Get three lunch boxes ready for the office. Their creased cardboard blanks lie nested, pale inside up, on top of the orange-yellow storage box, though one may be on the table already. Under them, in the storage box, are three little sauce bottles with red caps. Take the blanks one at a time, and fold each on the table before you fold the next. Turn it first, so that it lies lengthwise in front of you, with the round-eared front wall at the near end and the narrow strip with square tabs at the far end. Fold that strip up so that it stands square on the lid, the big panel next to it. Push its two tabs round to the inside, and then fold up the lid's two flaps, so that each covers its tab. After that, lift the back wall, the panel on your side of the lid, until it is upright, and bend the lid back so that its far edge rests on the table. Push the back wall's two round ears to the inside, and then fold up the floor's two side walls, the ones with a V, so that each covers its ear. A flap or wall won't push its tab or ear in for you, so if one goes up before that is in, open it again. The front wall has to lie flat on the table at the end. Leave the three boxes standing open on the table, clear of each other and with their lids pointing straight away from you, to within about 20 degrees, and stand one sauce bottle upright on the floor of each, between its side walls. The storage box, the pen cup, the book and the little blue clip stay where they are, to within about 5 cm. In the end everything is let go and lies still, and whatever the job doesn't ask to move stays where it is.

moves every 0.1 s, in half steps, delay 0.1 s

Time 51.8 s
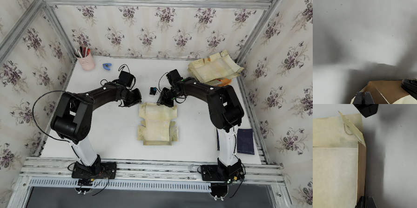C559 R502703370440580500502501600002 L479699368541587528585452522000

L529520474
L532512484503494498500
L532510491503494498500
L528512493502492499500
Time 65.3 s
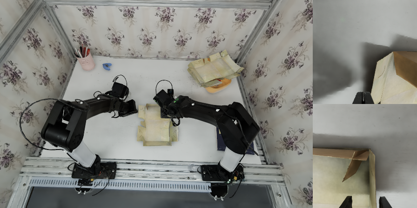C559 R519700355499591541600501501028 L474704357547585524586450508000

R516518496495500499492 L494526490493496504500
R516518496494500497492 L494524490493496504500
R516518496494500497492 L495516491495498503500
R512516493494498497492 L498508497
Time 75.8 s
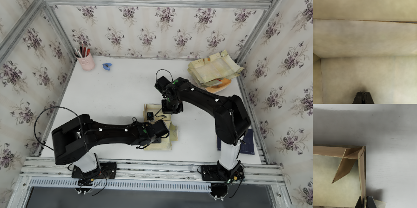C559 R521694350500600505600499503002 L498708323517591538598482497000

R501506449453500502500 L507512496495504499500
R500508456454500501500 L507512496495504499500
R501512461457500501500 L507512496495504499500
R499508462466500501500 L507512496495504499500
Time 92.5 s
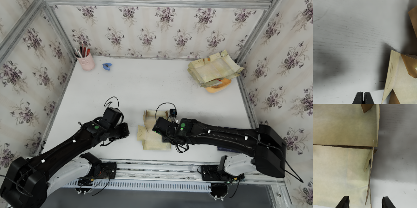C559 R518692320491593536600508502035 L466699324538587530590457512000

R509504504503504494500 L523478503506506487500
R508500502501504495500 L517484502504504491500
R505498501 L510490501
R504498500 L505494501
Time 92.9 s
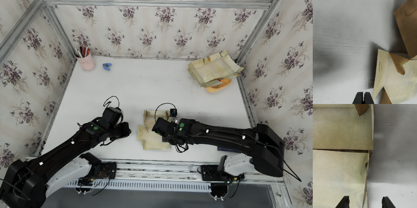C559 R520693321495592538600506501035 L469697324544584531587452508000

L501496502
R497496499 L501496502
R496496500 L499496503
L499496503
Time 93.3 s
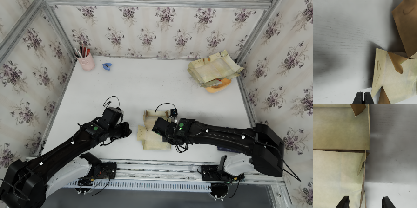C559 R520693321496592538600504500035 L469696324544584531587451508000

hold
hold
hold
hold
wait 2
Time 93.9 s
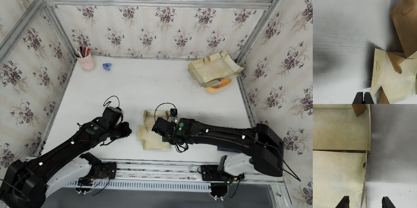C559 R520693321496592538600505500035 L469696324545584531587451507000

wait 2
R499510503 L505522504
R498518508 L510542510
R496532514 L515554514
R496542516 L518560511
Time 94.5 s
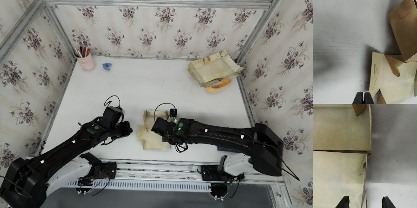C559 R520694322496592538600504500035 L470698325545583532587450507000

R499544514501500502495 L518548508
R500538512501498502495 L521534509505500497500
R498528508 L514522508505500497500
R498520508 L506516503
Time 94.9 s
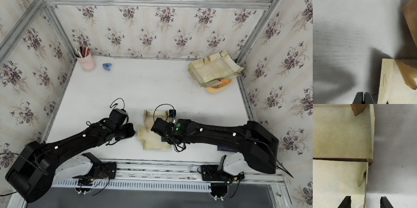C559 R519699324496592538600504499031 L473705326545584530587451507000

R501516506498498501495 L500512500
R504514502498498501495 L495514496
R504512500498498501492 L494516494
R503512498498498501492 L493516492
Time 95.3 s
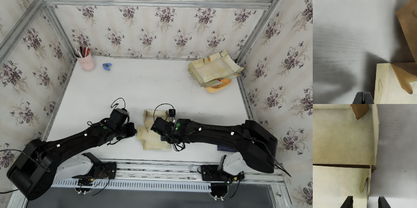C559 R519700325496592539600505499026 L474705327546583531586450507000

R505512497497498499492 L493514492
R503510498497500499492 L497510495
R502504499498500501492 L499504498
R502504499500500500495
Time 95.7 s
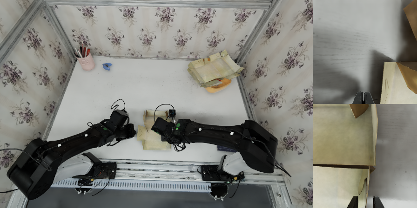C559 R519701325495592538600505500014 L474706326545584531587451507000

hold
hold
hold
hold
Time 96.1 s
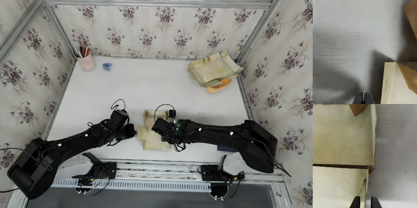C559 R519701325495592538600505500011 L474706326545584531587451507000

hold
hold
R500498500500500500495
R500498500500500500495
R500498500500500500495
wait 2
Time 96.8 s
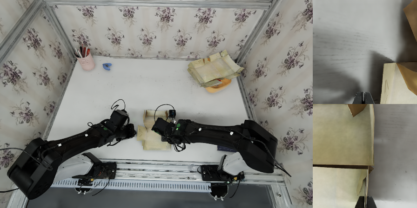C559 R519701325495592538600505500002 L474706326545584531587451507000

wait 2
R500498500500500500506 L509500492
L517498486
L526492485
L525484491
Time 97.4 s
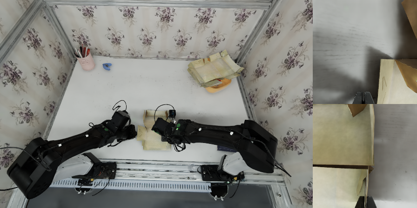C559 R519701325495592538600505500002 L475707325545584530587451506000

L525474500
L528464505
L530462508
L529466507
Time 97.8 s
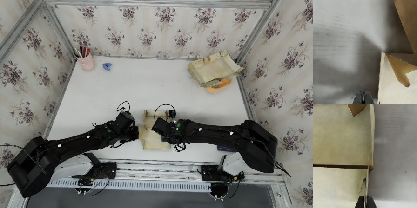C559 R519701325495592538600505500002 L479704323545584530587452506000

L524476505
L523486503
L514492504
L506494503
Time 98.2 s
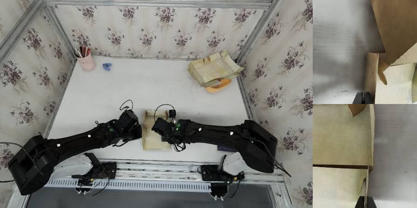C559 R519701325495592538600505500002 L483702323545584530587451506000

L503492505
L503492505
L505490504
L505490504
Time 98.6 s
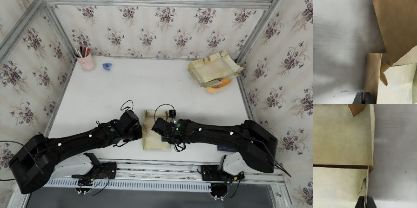C559 R519701324496592538600505500002 L483702323545584530587451507000

L514492504
L520498503
L516502500
L510500501
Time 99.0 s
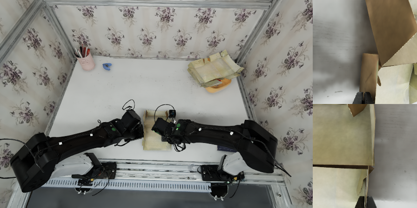C559 R519701324496592538600505500002 L485701323544584530587452507000

L489484509
L472470511
L443452521500500500500
L421440527499502503500
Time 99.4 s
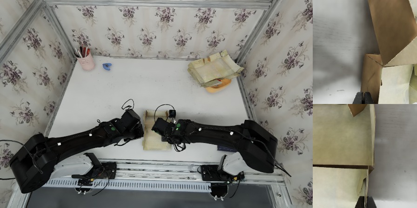C559 R520701324496593538600505500002 L483699325544584531587451509000

L406440526495508507500
L402446514493514511500
L418460498490518510500
L438472487489520509500
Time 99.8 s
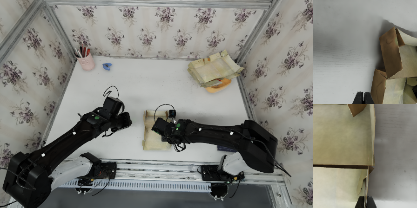C559 R520701324496593538600505500002 L468688334540584536587453514000

L463484480490520506500
L476488482492518502500
L490494483493514499500
L498498488495512499500
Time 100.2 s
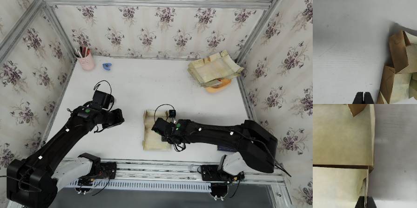C559 R519701324496592538600505500002 L460684334538587531589456512000

L503500489496510498500
L503500494498508497500
L504498495501506497500
L502498496
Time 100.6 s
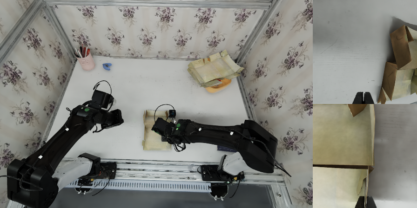C559 R519701324496592538600505500002 L460684332539588529590457510000

L502498496
hold
hold
hold
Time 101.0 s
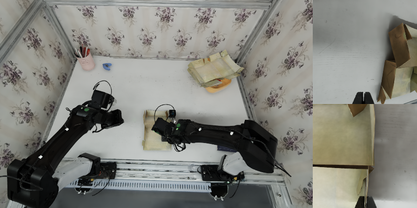C559 R519701324496592538600505500002 L460684332540587528589456509000

hold
hold
hold
hold
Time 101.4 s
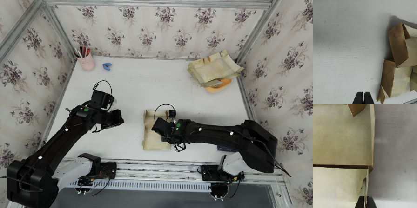C559 R519701324496592538600505500002 L461684332540587528589456508000

hold
R498486501
R500474500
R527468499
R556472498501500497500
R603488494
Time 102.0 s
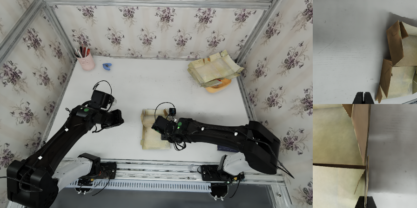C559 R519696325492592539600508499002 L461684332540587528589456508000

R636508489499498489500
R654522484495496487500
R650522484495494487500
R643520485495490487500
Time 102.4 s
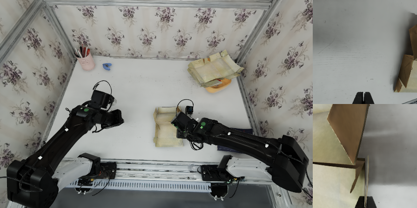C559 R539693326492590542599511495002 L461684332540587528589456508000

R642522483492488486500
R640524480491486484500
R637526475489482485500
R631528471488478486500
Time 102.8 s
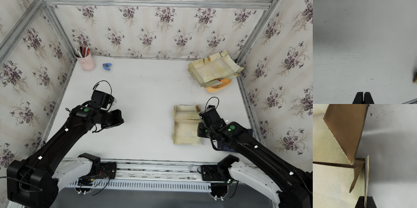C559 R563692328496589545599510489002 L461684332540587528589456508000

R625530473486474487500
R616528473486470492500
R609528477485464495500
R602524481487462498500
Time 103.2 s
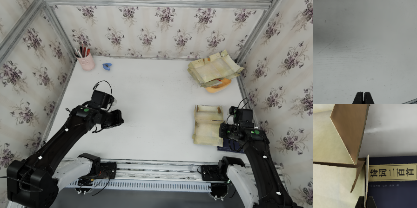C559 R589693325504590542598504482002 L460684332540587528589456508000

R597516493494460501500
R588506505501462502500
R580502512504466500500
R557512516506470499500
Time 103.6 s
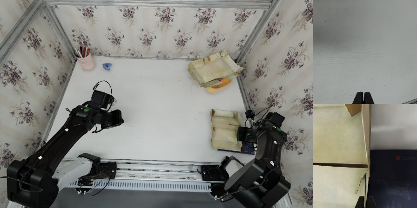C559 R608696321500594534599505487002 L460684332540587528589456508000

R537522516508476498500
R513528515507480501500
R500528512505486501500
R492524509505490504500
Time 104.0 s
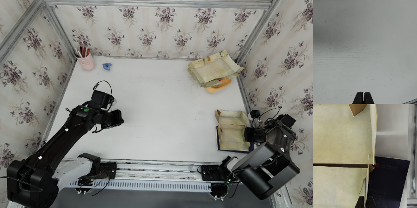C559 R615698323499593536600503495002 L460684332540587528589456508000

R489522504501494506500
R487522501499494507500
R484522500500496509500
R484522500500496509500
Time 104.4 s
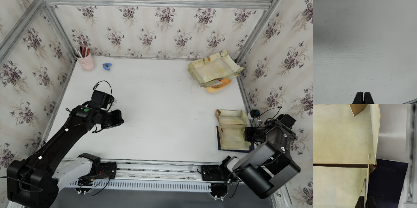C559 R616698324500593537600501498002 L460684332540587528589456508000

R483522498499496510500
R485520497498496508500
R485520497498496508500
R485518497498498508500
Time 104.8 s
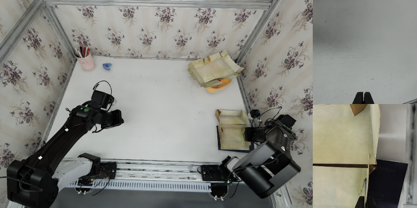C559 R616699324499593538600502498002 L460684332540587528589456508000

R484508496498498508500
R484494496498498508500
R484482496498498508500
R484468496498498508500
R486466496498498508500
R488466500
R487476498
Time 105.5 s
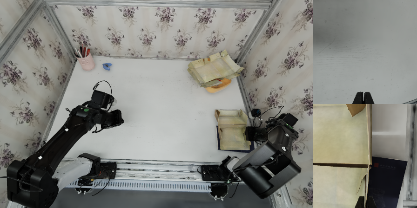C559 R616696324497593536600504498002 L460684332540587528589456508000

R487482498
R488486500
R491486500
R492484502
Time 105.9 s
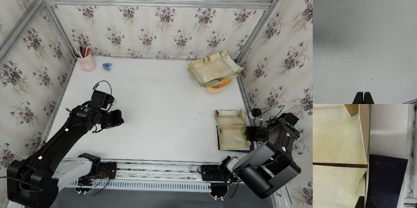C559 R615695323496593536600505498002 L460684332540587528589456508000

R492484502
R495488503
R495492503
R485498502
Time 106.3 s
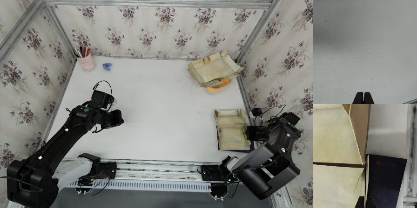C559 R615694323496593536600505498002 L460684332540587528589456508000

R473500501
R457502501
R443510498
R427520493496504505500
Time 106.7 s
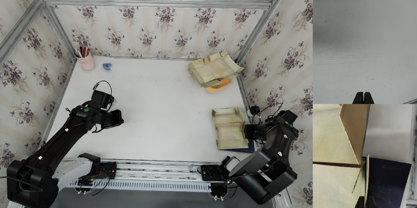C559 R611691325496592539600504501002 L460684332540587528589456508000

R421522490495508503500
R418528489493510504500
R422532489492514502500
R443538489492516502500
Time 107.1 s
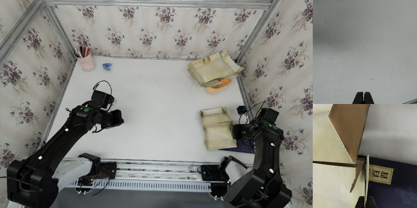C559 R596692326493591540600504506002 L460684332540587528589456508000

R462538490492518502500
R487532494495520499500
R496526500498516497500
R506520503500514496500
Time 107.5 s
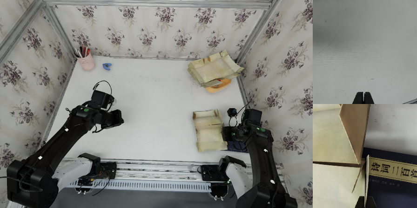C559 R587696324492593537600507504002 L460684332540587528589456508000

R510514506501510495500
R515512505501508493500
R512512505501506493500
R512512505501506493500
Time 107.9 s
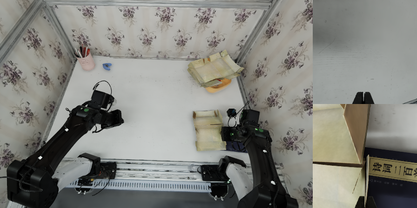C559 R587697324492593537600508501002 L460684332540587528589456508000

R512512505501506493500
R511510503500504496500
R508504502
R505502501
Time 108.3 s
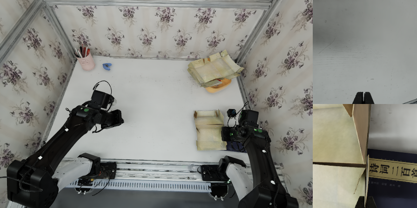C559 R588698324495593537600505500002 L460684332540587528589456508000

hold
hold
hold
hold
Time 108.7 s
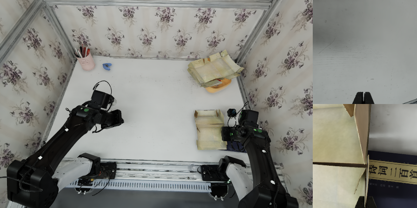C559 R588698324496592538600505499002 L460684332540587528589456508000

R495488499
R488476500502500499500
R468472504
R450470510
R417474520502504503500
R397482526500510504500
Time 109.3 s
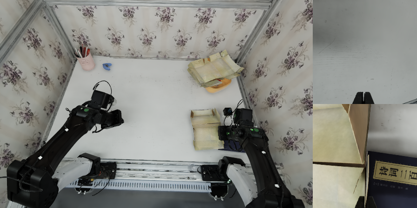C559 R582696325495592538600503504002 L460684332540587528589456508000

R385486536500514504500
R387488548503522505500
R392486569507526505500
R392480585512526505500
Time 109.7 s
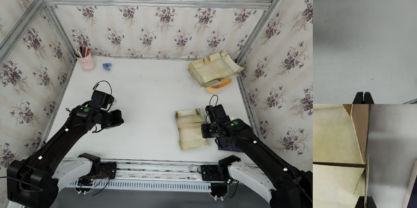C559 R562697328494594533600503509002 L460684332540587528589456508000

R397478602513522506500
R399476613516518507500
R402480615513514506500
R400482612512510505500
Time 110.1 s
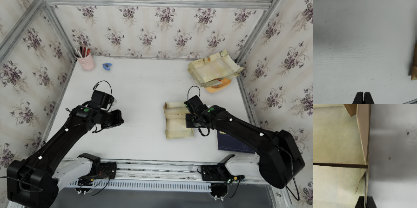C559 R546697341496594534600504502002 L460684332540587528589456508000

R402484611511506503500
R406486609508504502500
R420490614507504501500
R434492618504504500500
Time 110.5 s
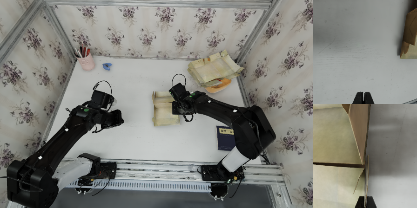C559 R531696359495593537600506500002 L460684332540587528589456508000

R459496622
R478498623
R498502626499502494500
R503504623496498493500
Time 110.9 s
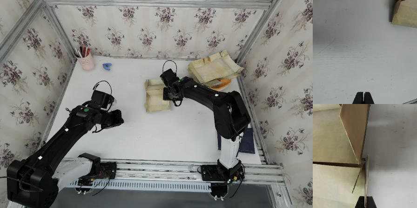C559 R521695380494591540600508498002 L460684332540587528589456508000

R501508619493496492500
R499510616492494493500
R501516598492494493500
R504524580489494493500
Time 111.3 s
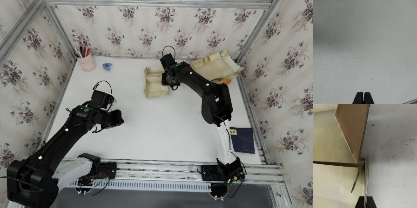C559 R520694407494590543600508497002 L460684332540587528589456508000

R507538549486494492500
R508546530484496493500
R511550503482496492500
R510544494484496493500
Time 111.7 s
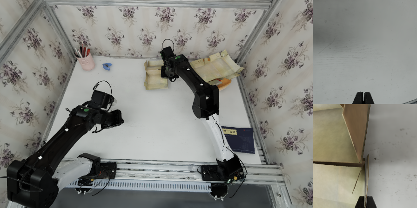C559 R519697417494590543600507498002 L460684332540587528589456508000

R510534485485496495500
R508524486488498495500
R506516490494498497500
R505516493494498497500
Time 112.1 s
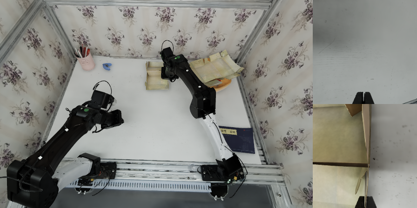C559 R520700416495592540600506499002 L460684332540587528589456508000

R507518492494498497500
R504502495
R504506495
R504506495
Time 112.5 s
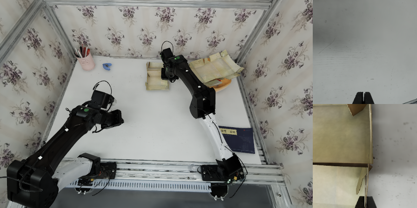C559 R520701416496592538600505499002 L460684332540587528589456508000

R504506495
R502506496
R502504496
R501504497
